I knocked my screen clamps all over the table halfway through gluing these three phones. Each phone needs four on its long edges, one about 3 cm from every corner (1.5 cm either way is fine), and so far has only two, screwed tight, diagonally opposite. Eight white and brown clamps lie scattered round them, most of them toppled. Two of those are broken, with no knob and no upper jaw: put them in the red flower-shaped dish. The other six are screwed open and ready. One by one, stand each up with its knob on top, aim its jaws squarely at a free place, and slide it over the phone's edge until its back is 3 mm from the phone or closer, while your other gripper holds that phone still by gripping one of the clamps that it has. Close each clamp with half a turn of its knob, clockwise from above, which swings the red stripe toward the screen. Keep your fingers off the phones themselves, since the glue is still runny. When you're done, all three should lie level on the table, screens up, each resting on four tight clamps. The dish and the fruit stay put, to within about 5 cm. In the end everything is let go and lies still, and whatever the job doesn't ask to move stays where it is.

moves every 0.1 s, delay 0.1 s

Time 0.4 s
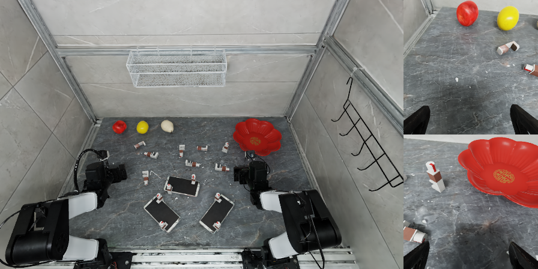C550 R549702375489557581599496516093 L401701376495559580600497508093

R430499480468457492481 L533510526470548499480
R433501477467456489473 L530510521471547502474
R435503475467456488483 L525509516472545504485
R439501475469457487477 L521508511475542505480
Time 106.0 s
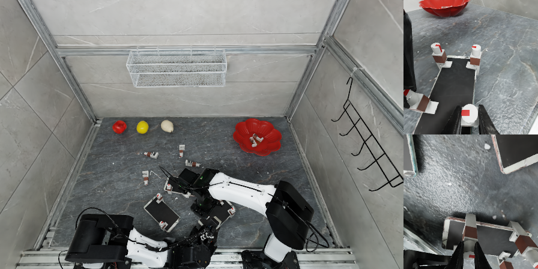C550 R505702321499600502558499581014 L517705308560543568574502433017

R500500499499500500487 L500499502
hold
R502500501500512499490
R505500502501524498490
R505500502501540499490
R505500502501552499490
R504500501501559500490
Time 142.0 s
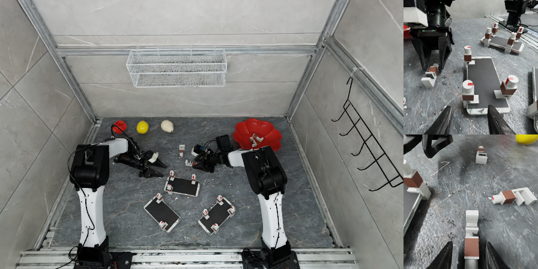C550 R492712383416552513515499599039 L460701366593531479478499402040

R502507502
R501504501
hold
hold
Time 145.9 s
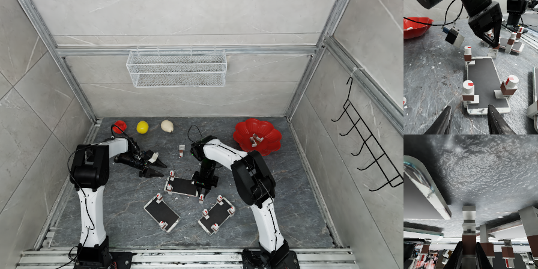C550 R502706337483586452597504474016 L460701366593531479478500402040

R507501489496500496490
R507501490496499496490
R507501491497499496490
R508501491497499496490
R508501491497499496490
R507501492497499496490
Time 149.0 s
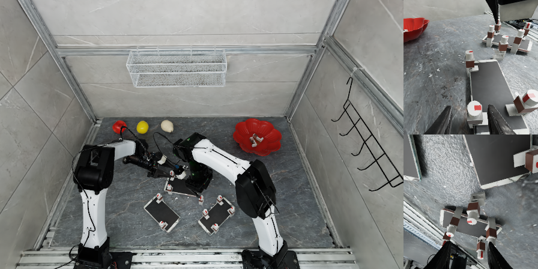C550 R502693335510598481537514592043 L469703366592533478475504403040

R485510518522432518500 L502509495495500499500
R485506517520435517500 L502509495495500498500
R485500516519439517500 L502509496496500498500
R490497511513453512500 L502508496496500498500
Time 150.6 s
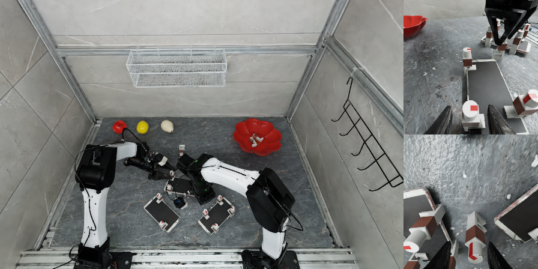C550 R503704334502600499449502586043 L470705365592531477476500403040

R496494504
R496494504
R497495503
R498497501
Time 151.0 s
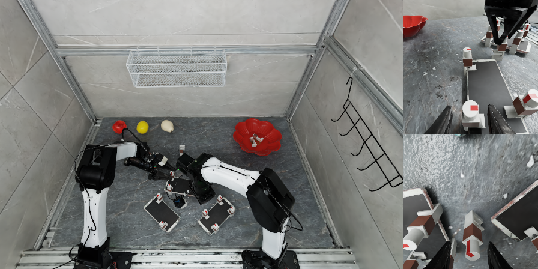C550 R502703335501600500448500586043 L470705365592531477476500403040

R500498500
hold
hold
hold
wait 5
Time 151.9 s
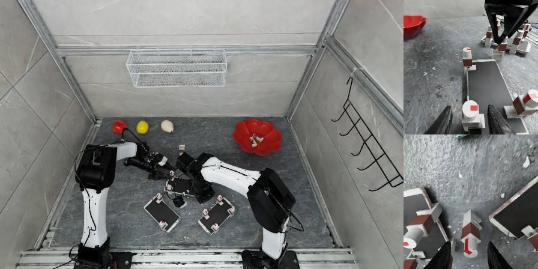C550 R502702335501600501448500586043 L470705365592531477476500403040

hold
hold
R500501500499500500460
R500500500499500500460
R500500500499500500477
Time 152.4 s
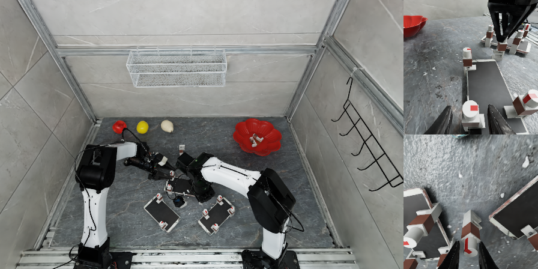C550 R502702335501600501448500586014 L470705365592531477476500403040

R500500500499500500487
R500501500499500500487
R500501500499500500487
hold
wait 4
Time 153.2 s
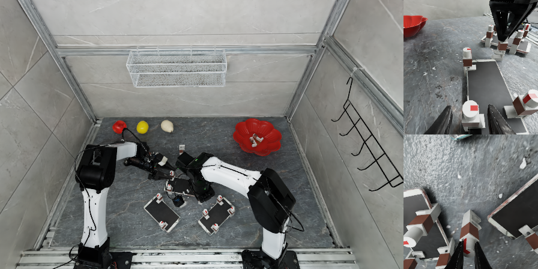C550 R502702335500600501448499586014 L470705365592531477476500403040

hold
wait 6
L500500500500500500461
L500500500500500500461
L500500500500500500482
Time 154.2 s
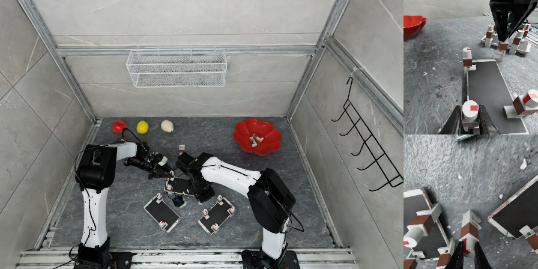C550 R502702335500600500448500585014 L470705365592531477476500403017

L500500500500500500484
L500500500500500500484
L500500500500500500484
R500495500 L500495500498500499490
R500491500 L499490501495500499490
R500492501 L499490501496500499490
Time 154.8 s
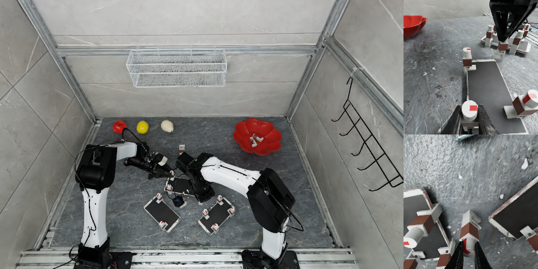C550 R501701335500600500448500585014 L470705364592531476475499403017

R500495500 L500491503497500498490
R501501499 L501495502498499497490
R501506499 L501498502499499496490
R501506500 L502498502499499496490
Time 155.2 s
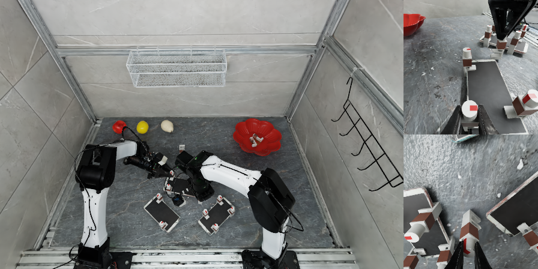C550 R501700336500600500448500585014 L469705364591533475474498403017

R501505499 L502498502499499496490
R502505499 L502498501499499496490
R502505499 L502498501498499496490
R502505499 L502498501498499496490
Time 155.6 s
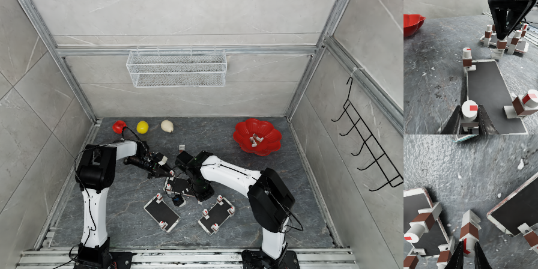C550 R501701336500600500448500585014 L469705364591533475474500403017

R501505498 L502498501498499496490
R502505498 L502497501498499497490
R502504498 L502497501498499497490
R501502500 L501496501498499497490
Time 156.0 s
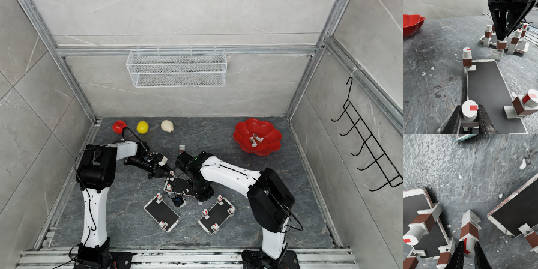C550 R502702335501600500448501585014 L470705364592532475474499403017

L501496501499499498490
L501496501
L501496501
L500497501
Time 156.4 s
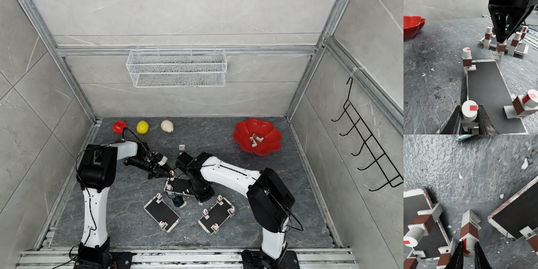C550 R502702335501600500448500585014 L470705364592530475475499403017

L500497501
L500498501
L500498501
R499497501499499499490 L500498501
R497495503498499498490 L500498501
R493494506499498498490 L500498501
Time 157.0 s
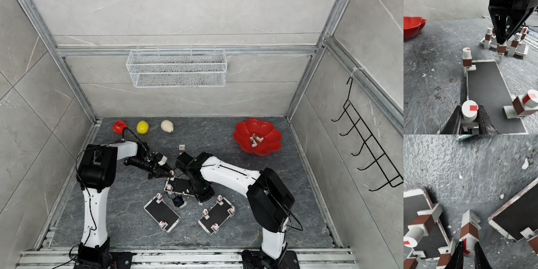C550 R501702335502600499448502585014 L470705364592530475475498403017

R489493509500497500490 L500498501
R490494509501496500490 L500498501
R491495509501496500490 L500498501
R491495509501497499490 L500498501
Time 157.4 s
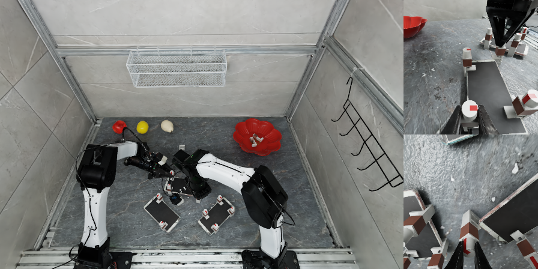C550 R499702338502600499445502584014 L470705364592530476475498403017

R489495511
R488495513
R487495514503499501490 L500498500
R488496513503499501490 L500498500
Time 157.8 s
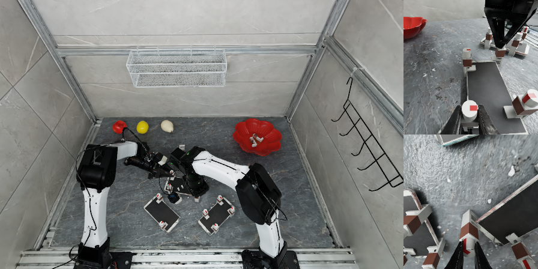C550 R496702340503600498444503583014 L470705365592530476475499403017

R491496511
R494498508
R497499505
R499499503
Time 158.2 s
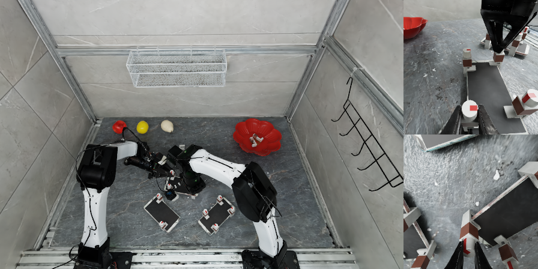C550 R493702342502600499444502583014 L470705365592530476475499403017

R499499503
R499499503
R499499503
R499499503
R499499503
hold
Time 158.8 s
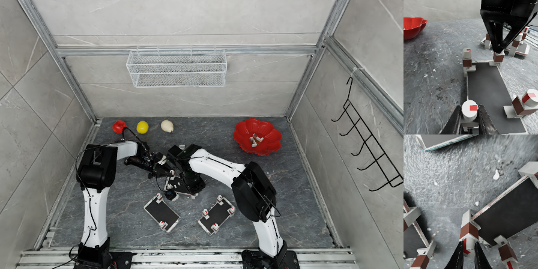C550 R493702343503600499444502583014 L470704365592530476475499403017

hold
hold
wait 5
R500500501501516501490
R501500502502531501490
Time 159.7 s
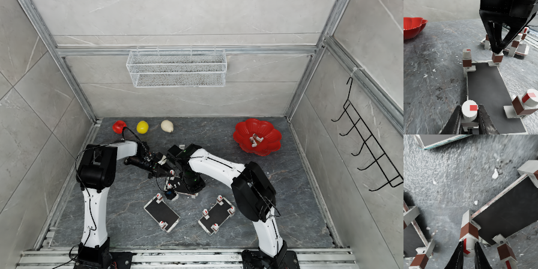C550 R493702343503600499445502584014 L470704365592530476475499403017

R501500500501551501490
R501500498500565501490
R501500498500574501490
R500500498500579501490
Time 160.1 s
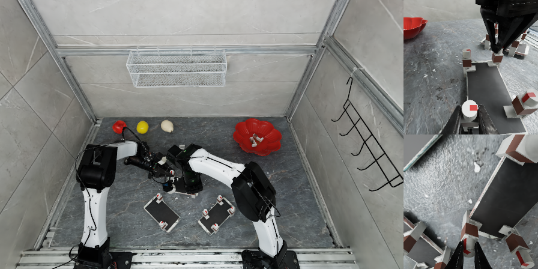C550 R493702343503600499493501600014 L470704365592530476475499403017

R500500498500581501490
R500500498500583501490
R499500499500583502490
R498500500500584502490
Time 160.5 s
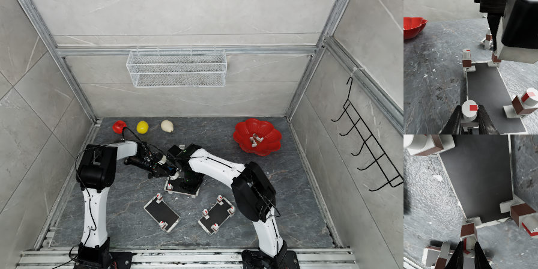C550 R493702343503600499563499577014 L470704365592530476475499403017

R498500500500584502490
R498500501501584502490
R498500501501584502490
R498500501501584502490
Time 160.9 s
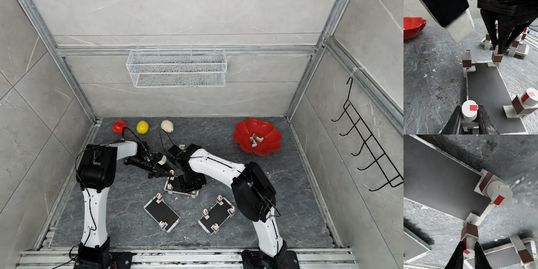C550 R493702343502600498599498511014 L470704365592530476475499403017

R498500502501584502490
R498500502501584502490
R499500502501573501490
R499500502501562501490
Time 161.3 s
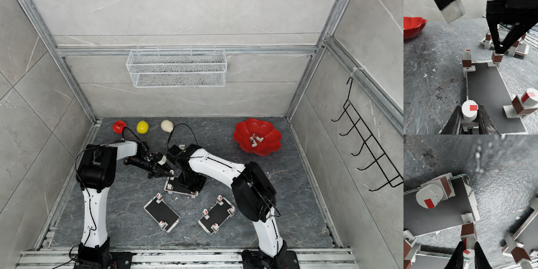C550 R493702343501600498580498440014 L470704365592530476475499403017

R500500502501542501490
R500500502501526500490
R501500502501514500490
R501500502501508500490
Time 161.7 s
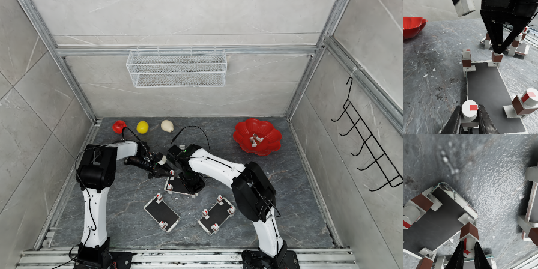C550 R493702343501600498557498418014 L470704365592530476475499403017

R501500502501505500490
R501500502501504500490
R501500502501503500490
hold
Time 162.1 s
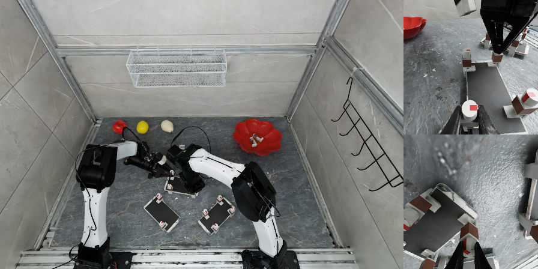C550 R493702343501600498555498416014 L470704365592530476475499403017

hold
hold
hold
hold
